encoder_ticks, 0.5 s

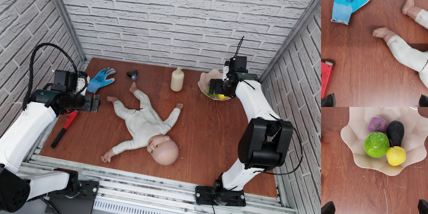R joints -3 96 82 -42 -1 0, 437 -329 188, 54 -3 -84, -5 -100 0, 89. L joints -6 70 63 -48 -1 -1, 316 269 212, 56 -6 -82, -10 -100 0, 89. Camera -118 -47 846, 56 1 -83, 4 -100 2
2014,3142,2985,1565,2041,2045,89,1983,2843,2765,1497,2041,2038,89

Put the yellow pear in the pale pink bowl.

2015,3139,2987,1570,2044,2043,90,1983,2843,2765,1497,2041,2038,90
